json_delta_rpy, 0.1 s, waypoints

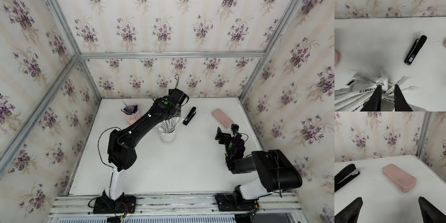R 364 -314 118, 98 -13 -17, -14 -99 -4, 84. L 435 14 215, 62 -8 -78, -7 -100 5, 18. Camera -126 51 877, 65 -1 -76, -2 -100 0

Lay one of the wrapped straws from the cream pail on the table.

{"left": {"position": {"x": 1.3, "y": 1.5, "z": -3.7}, "rotation": {"roll": 0.4, "pitch": 0.6, "yaw": -0.1}, "grip": 0.20}}
